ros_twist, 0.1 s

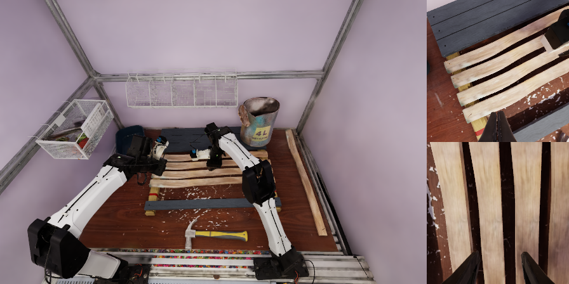R 434 -56 96, 3 27 -96, 100 -4 2, 44. L 376 151 208, 52 -25 -81, -45 -89 -1, 0. Camera -85 -61 878, 65 -2 -76, -5 -100 -2

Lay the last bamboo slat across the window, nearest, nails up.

right_twist: {linear: {x: 0.010, y: -0.166, z: 0.041}, angular: {x: 0.02, y: -0.11, z: -0.52}}
right_gripper: {position: 0.044}
left_twist: {linear: {x: 0.000, y: 0.000, z: 0.000}, angular: {x: 0.00, y: 0.00, z: 0.00}}
left_gripper: {position: 0.000}
